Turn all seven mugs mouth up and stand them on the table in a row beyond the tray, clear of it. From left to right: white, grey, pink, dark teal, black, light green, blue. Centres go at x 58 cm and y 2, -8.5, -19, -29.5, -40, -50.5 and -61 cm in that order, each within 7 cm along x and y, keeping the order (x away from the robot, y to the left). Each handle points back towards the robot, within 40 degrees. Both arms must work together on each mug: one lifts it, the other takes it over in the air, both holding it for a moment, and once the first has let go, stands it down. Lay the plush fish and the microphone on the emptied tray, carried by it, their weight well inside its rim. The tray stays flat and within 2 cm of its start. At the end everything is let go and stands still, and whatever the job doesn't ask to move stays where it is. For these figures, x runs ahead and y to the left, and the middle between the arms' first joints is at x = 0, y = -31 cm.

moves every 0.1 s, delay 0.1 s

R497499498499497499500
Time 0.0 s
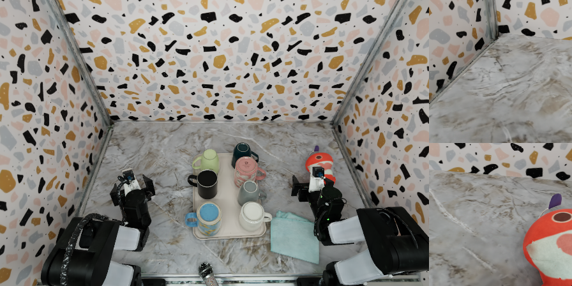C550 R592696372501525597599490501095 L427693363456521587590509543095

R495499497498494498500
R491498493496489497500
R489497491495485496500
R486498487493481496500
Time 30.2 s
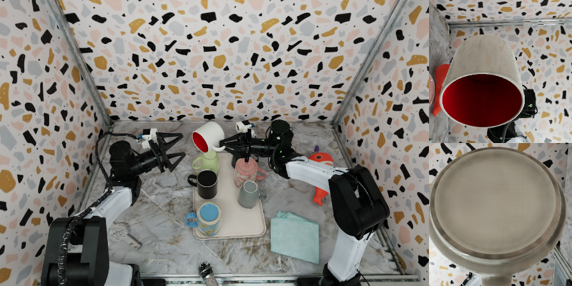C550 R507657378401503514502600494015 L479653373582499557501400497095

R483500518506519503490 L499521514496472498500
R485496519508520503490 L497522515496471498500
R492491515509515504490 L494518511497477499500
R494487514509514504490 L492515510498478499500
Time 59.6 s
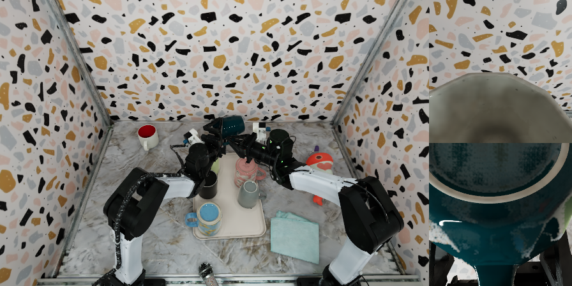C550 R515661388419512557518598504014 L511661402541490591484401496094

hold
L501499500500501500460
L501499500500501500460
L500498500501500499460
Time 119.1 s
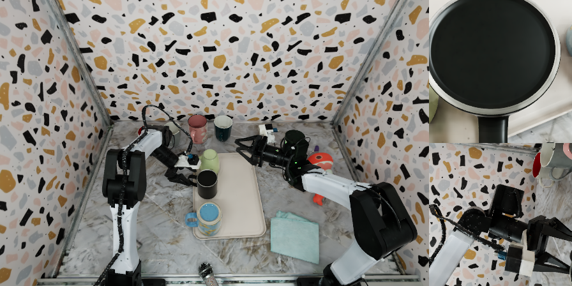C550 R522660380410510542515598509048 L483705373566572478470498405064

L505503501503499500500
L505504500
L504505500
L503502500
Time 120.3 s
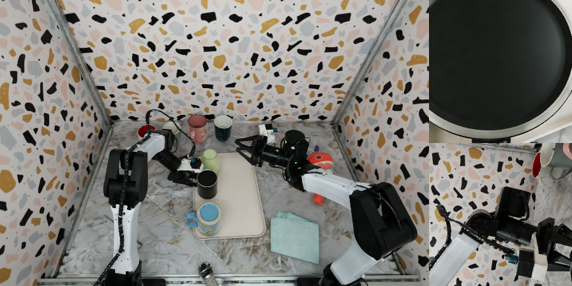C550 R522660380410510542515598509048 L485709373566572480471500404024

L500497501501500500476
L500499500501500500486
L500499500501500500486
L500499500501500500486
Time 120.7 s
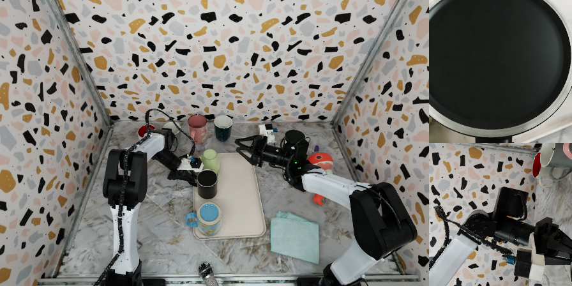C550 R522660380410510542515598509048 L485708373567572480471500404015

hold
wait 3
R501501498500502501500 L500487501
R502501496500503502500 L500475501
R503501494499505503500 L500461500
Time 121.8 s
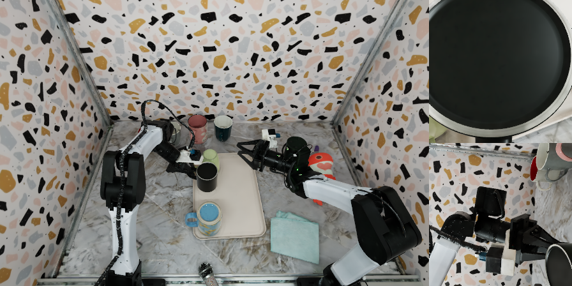C550 R524662377412509547513599506048 L485694375566574483471504404015

R503497493500508505500 L503459490489494497490
R503496494500509506507 L504461489486491495490
R504495494501511507507 L506459489483488493490
R505497489500513508511 L509454491481483491490
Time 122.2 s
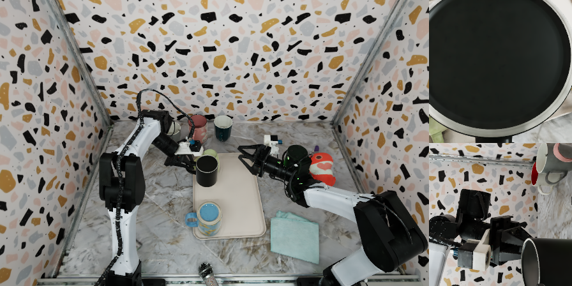C550 R525663373416506554510599504054 L485685374566573481477495403015

R505497488500515509508 L511452492479480489490
R505494490500516510511 L512454491477479489490
R506493491500517510507 L512454492477478488490
R506492492500518511511 L512456494477478488490
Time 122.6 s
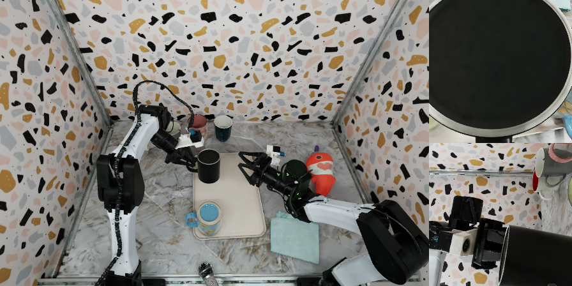C550 R525665367423502564504600501068 L487677372571568480495477403015

R506492492500519511508 L512457494477478487490
R505492493499520511511 L511460495477478487490
R504492493499521512507 L511462496477477487490
R503491494499521512511 L510466496477478487490
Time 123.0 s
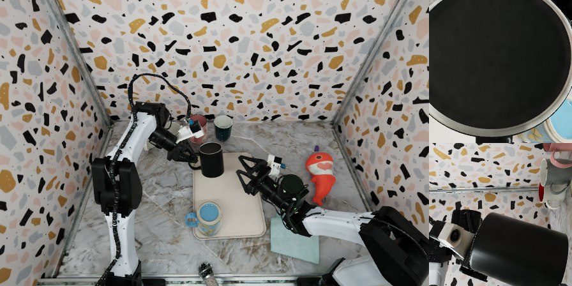C550 R523664362433498574496600500082 L489669370578561483513458410015

R502491495499521512508 L510467499478478487490
R501491497498522512509 L510469502479478486490
R500493497498522512506 L510469503479478486490
R497495499497522511500 L510469504480479486490
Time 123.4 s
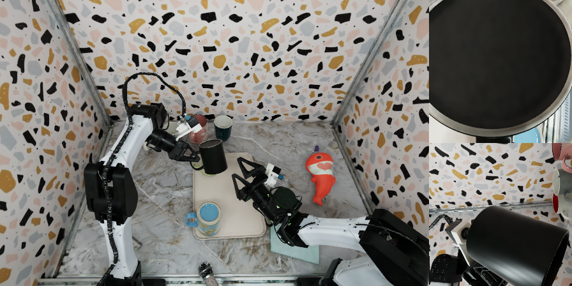C550 R521661357446492584486599501094 L491664367583555488530439427015

R495493500497522511500 L510469505481479486490
R492488501498521512500 L510469506482480485490
R492488500498520512500 L510469506482480486490
R491491500498520510500 L510469508483481486490
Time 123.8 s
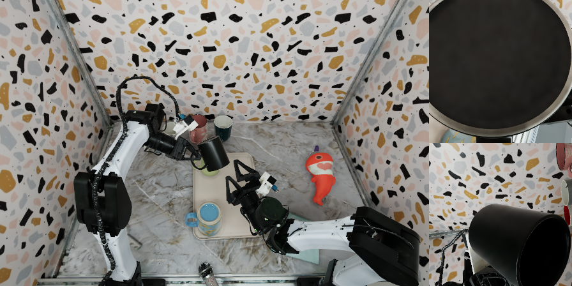C550 R516658355462488592477597503094 L492660365587550496542424451015

R492494499497518509500 L510470509485482486490
R495497501498514506500 L509473509490487487490
R496499501498512505500 L509474509493489488490
R495501501498511504500 L509475509495491488490
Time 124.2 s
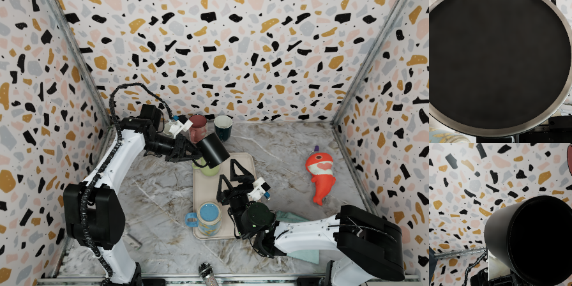C550 R514655354477486596469595506094 L493656365589546505546415474015

R491502499498509503500 L508476508496492489490
R491503499498507501500 L508476508498494490490
R492503500498506500500 L507476508500494490490
R490503500498506500500 L507477508500494491490
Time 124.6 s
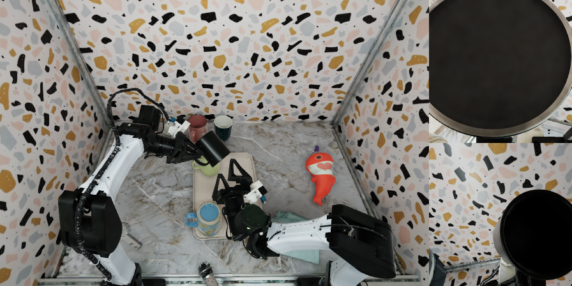C550 R513654353485486598464593508094 L494655365590544509544411489015

R488504499498506500500 L507477507499493491490
R488506499498505498500 L507477509502495492490
R492507500498504497500 L505479510505497493490
R494508501498502496500 L504481511508499494490
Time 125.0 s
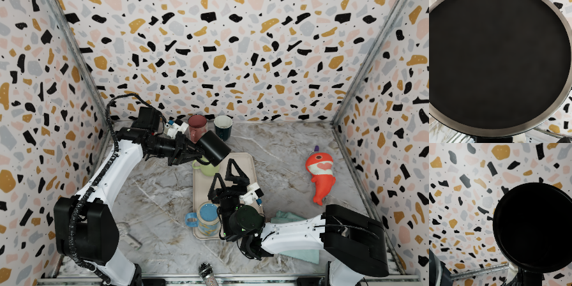C550 R511653352490486599460591509094 L495653364590541512542409501015

R494507502499501495500 L503484511509501495490
R492508501499500495500 L503484510510502496490
R492507501499500495500 L503484509511502496490
R493507501499500495500 L503484509511502496490
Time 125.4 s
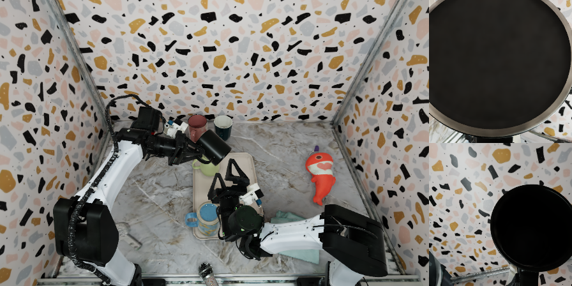C550 R511653353491486599461592509094 L495653365590541513541409502015

R495505501499500496500 L503485508510502496490
R497504501499500497500 L502487506508502497490
R498503500 L501490504506501498490
R499503500 L500493503504501499490
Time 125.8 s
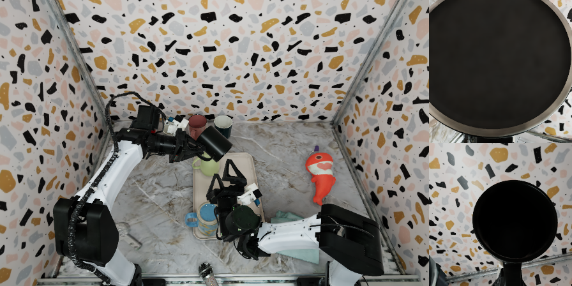C550 R510654353491487599463592509094 L496651366592537514538408496015

L500496502
L500498501
hold
L500502501
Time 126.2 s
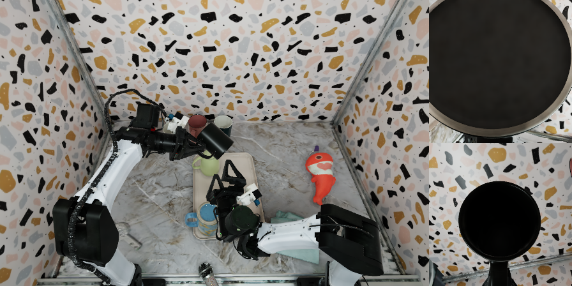C550 R510655353491488599464593508094 L496649367592536515537407492015

L500502501
L500502501
L499503501
L499504500
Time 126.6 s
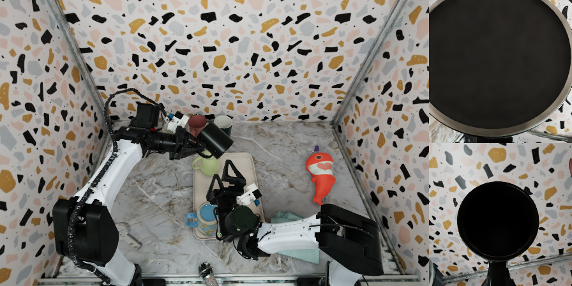C550 R510654353491488599464593508094 L496648367592536514537408492015

L500504500
L500504500
L500504500
L499503500
L500503500
L500503500
L500503500
R499498509 L499503501
R498497519501500501500 L500503501
R496496527 L500502501
R496496531
R495496532
R494495530
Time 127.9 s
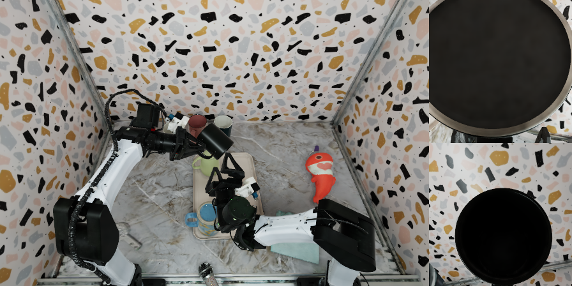C550 R509653361493487599463592510094 L496649367592536514537408493015

R494498521500497499500
R494499519500497499500
R494499518500497499500
R495498520
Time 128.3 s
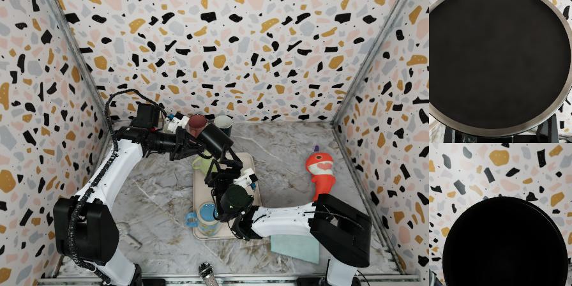C550 R508653367492487599464593509094 L496649367592536514537408493015

R497497515
R497498513
R497498511
R498498513
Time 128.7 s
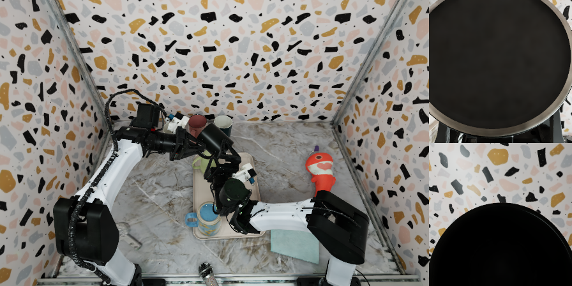C550 R507652371491487599464593509094 L496649367592536514537408493015

R499498513
R499497513
R498497513
R499497510
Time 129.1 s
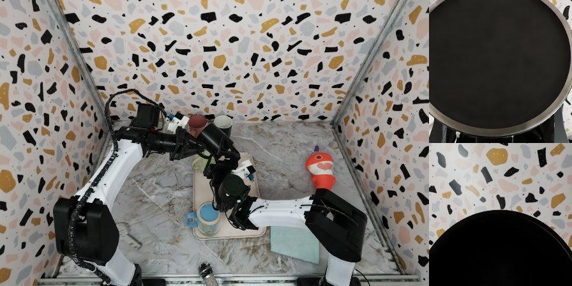C550 R507652374491488599464593509094 L496649367592536514537408493015

R499498507
R500498505
R500498505
R500498504
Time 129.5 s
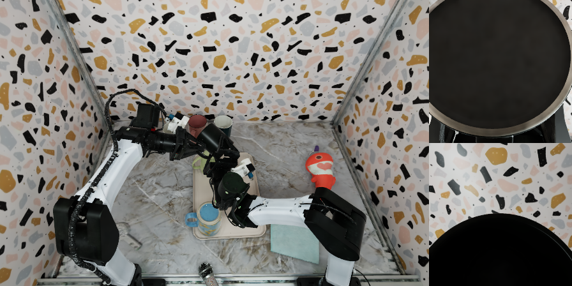C550 R507652375491488599465593508094 L496649367592536514537408493015

R500497504
R501498504
R500498502
hold
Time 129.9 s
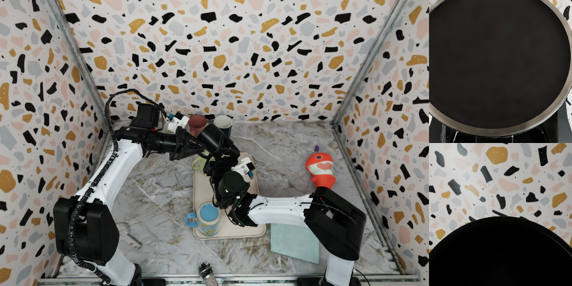C550 R507651376490487599464593508094 L496649367592536514538408493015

hold
hold
R500500500500500500460
R500500500500500500460
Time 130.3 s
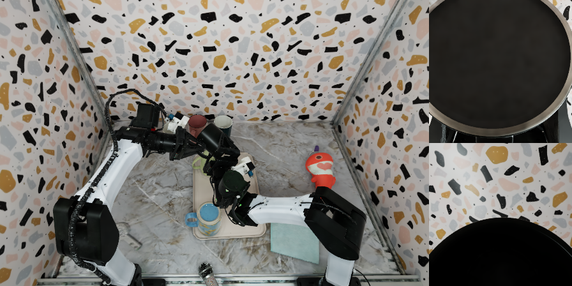C550 R506652376490488599464593508081 L496649367592536514537407492015

R501498500501500501460
R501499500501500501460
R501499499501500501460
hold
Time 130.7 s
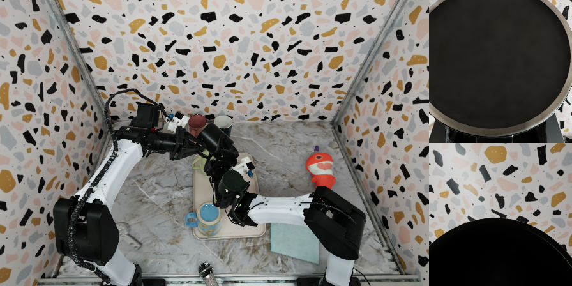C550 R506652376490488599464593508081 L496649367592536514537408492015

hold
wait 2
R501498499
R501498499
hold
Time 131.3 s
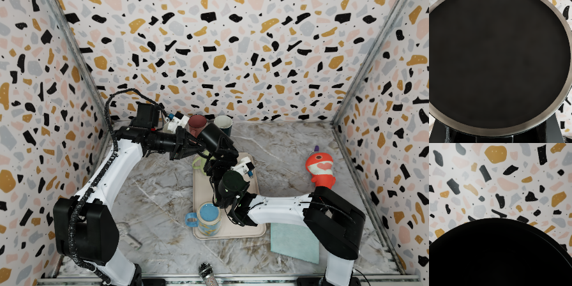C550 R506652376490487599464593508081 L496649367592536514537408492015

hold
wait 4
L500501499499499500535
L500501499499499500535
L500502499499500500526
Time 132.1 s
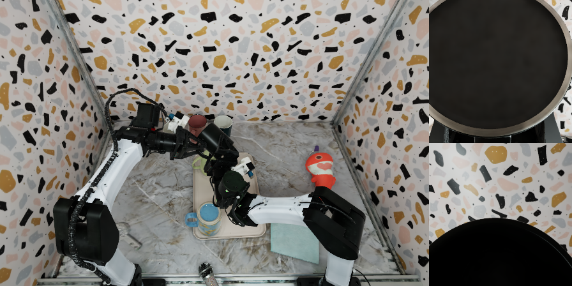C550 R507653376490488599464593508081 L496648367592536515537407492048

R500495500 L499503498
R500495500 L499503497
R500495500 L499503497
R503496501 L491501496
R507498501 L483498495
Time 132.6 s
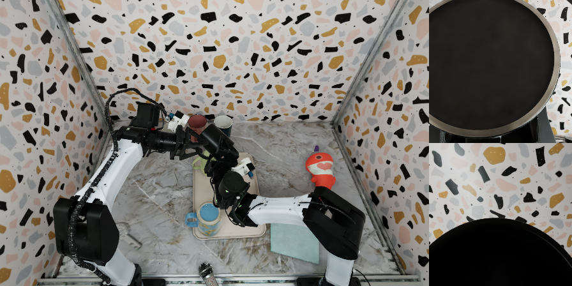C550 R507653376490488599465593508081 L496648367592536515537407492049

R511500504501498496490 L473493493498500501500
R514502507500496492490 L468488493
R516501511501494486490 L471491489501502501500
R515496512501491483490 L475498487501505501500
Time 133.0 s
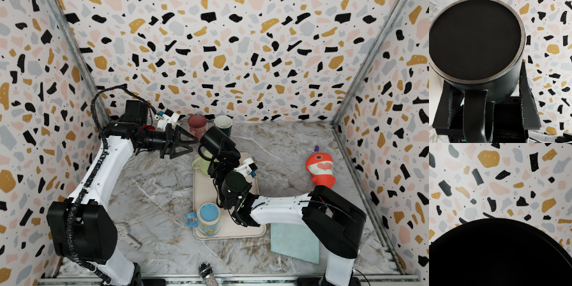C550 R510658379487491599473596505081 L486644367591536518538408491049

R514494512502489480490 L481507485501507502500
R512495513502487478490 L484510485502508502500
R511499514501486476490 L487513485504509503500
R510503515501486474490 L489515484506510503500
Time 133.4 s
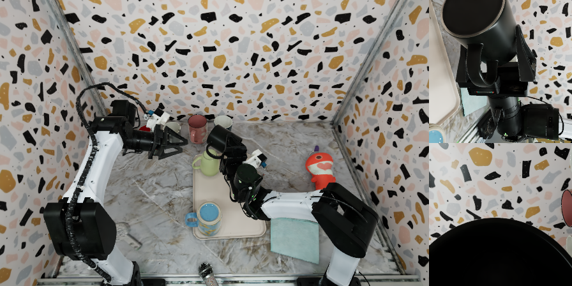C550 R516660385477496597493600503081 L480645363591539515541410484049

R510504515501486474490 L492515485508511504500
R510504515501486474490 L493517485509512504500
R510503515501485475490 L495519485510512505500
R510501516502485475490 L495522485511512506500
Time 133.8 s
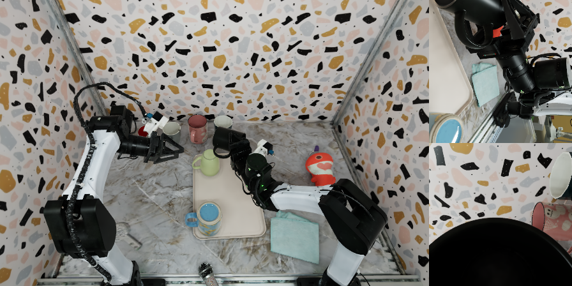C550 R521668392466508594521598500081 L478647359591540510541414469049

R510497518503486476490 L495526484511512507505
R509492520504486476490 L495531483511512508505
R508489523505486477490 L495531482511512508505
R508490524506485477490 L496529481512513509500
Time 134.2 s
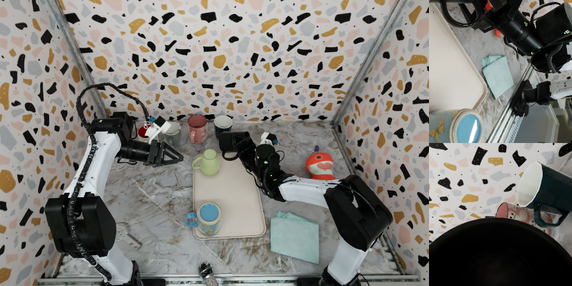C550 R526674397458520589543590500081 L477652357590543507541421455054

R509497525504486476490 L496527480514513509500
R509506525503486474490 L497527479514513510500
R509511525501486473490 L498527479515513510500
R510511525501486473490 L498528480515514510500
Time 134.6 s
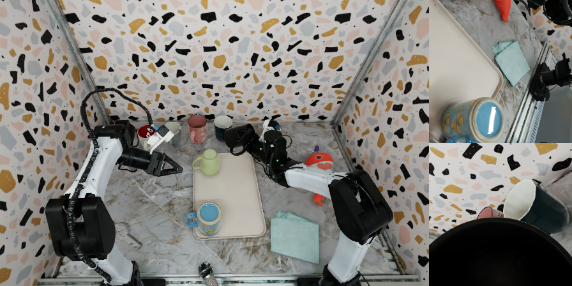C550 R532677406454531583565575508081 L476659352588548503539433437056

R510510525501486474490 L499528481516514510505
R511508525502487474490 L499529482515514509505
R511509524502487474490 L499529482516514509505
R511511524501487473490 L499528482516514510500
